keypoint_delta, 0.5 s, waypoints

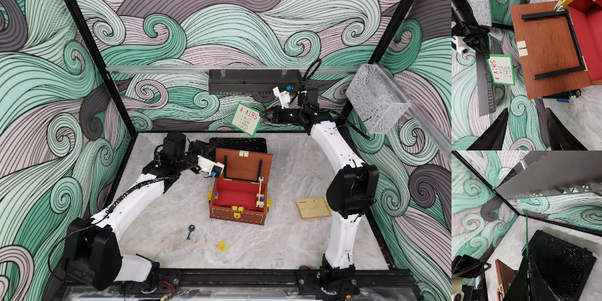R 144 556 668, -79 35 50, 60 58 54, 3. L -59 612 518, 62 43 66, -25 90 -34, 56. Camera 871, 0 76 65, 100 0 0

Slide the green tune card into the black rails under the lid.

R482444453486524436474512441 L500500500499505498501497501
